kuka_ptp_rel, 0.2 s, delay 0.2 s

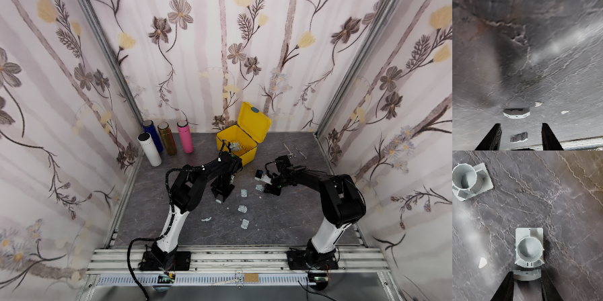R joints 14 102 57 -30 -21 -51, 325 -160 20, 14 40 -90, 93 -38 -2, 28. L joints -37 128 100 -81 5 -8, 270 81 33, -29 15 -95, -49 -87 2, 41. Camera -131 62 897, 63 -1 -77, -1 -100 1

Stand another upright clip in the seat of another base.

R: PTP_REL {A1 0.05, A2 0.02, A3 0.01, A4 0.03, A5 0.03, A6 0.10}
R: GRIP(23.5)
L: PTP_REL {A1 -0.08, A2 0.04, A3 0.02, A4 0.00, A5 0.02, A6 -0.07}
L: GRIP(41.5)
